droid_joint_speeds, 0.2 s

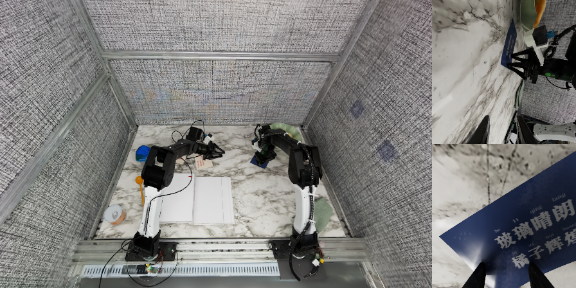R joints 9 129 101 -59 0 -17, 435 -236 15, 5 1 -100, 42 -91 1, 44. L joints -18 132 93 -14 60 -41, 446 0 84, 1 -92 -39, 0 -39 92, 28. Camera -141 52 868, 64 -2 -77, -2 -100 2

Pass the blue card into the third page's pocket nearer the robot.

[0.06, -0.25, -0.40, 0.12, 0.00, -0.43, 0.52, 0.00, 0.00, 0.00, 0.00, 0.00, 0.00, 0.70]
